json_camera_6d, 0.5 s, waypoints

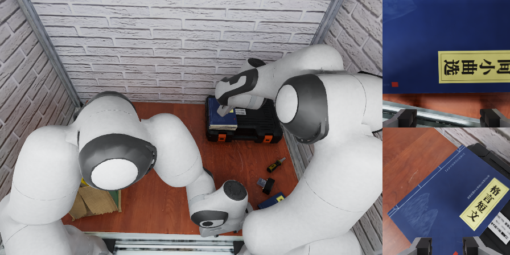R 182 -87 993, -18 50 85, 71 -53 46, 29. L 130 393 805, 1 75 66, 98 -14 15, 62. Camera 891, 3 -63 -78
{"right": {"position": [0.182, -0.087, 0.993], "rotation": [-0.681, -0.685, 0.259, 0.711, -0.533, 0.458], "gripper": 0.029}, "left": {"position": [0.130, 0.393, 0.805], "rotation": [-0.203, -0.643, 0.738, 0.979, -0.141, 0.147], "gripper": 0.062}}

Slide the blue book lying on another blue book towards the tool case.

{"right": {"position": [0.183, -0.086, 0.993], "rotation": [-0.681, -0.683, 0.262, 0.711, -0.532, 0.460], "gripper": 0.030}, "left": {"position": [0.125, 0.392, 0.810], "rotation": [-0.215, -0.656, 0.724, 0.977, -0.148, 0.156], "gripper": 0.063}}
